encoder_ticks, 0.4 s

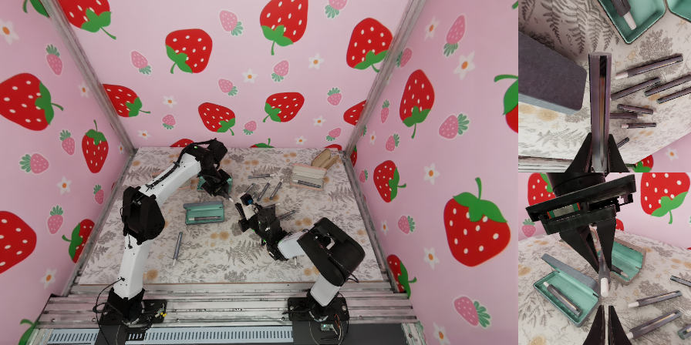R joints 41 95 27 57 0 -1, 327 -28 129, 75 63 -19, 65 -76 0, 5. L joints -31 129 125 -75 14 -73, 390 30 126, 2 -30 -95, 66 -71 24, 14. Camera -148 -78 893, 65 -3 -76, -2 -100 3
2513,3129,2358,2694,2044,2040,5,1700,3521,3471,1194,2210,1215,14

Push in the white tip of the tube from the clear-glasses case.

2517,3143,2374,2698,2048,2041,4,1700,3518,3469,1195,2209,1214,0
